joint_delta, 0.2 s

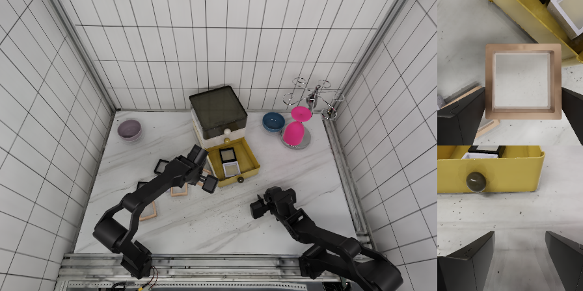R joints 33 69 11 21 8 8, 263 -164 48, 75 31 -59, 37 -93 -2, 50. L joints -33 94 65 -39 -4 -7, 315 110 95, 35 -15 -93, -43 -90 -2, 67. Camera -102 30 992, 54 0 -84, 0 -100 0

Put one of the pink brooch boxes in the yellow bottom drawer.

R500500500500500500501 L426634675436429291494
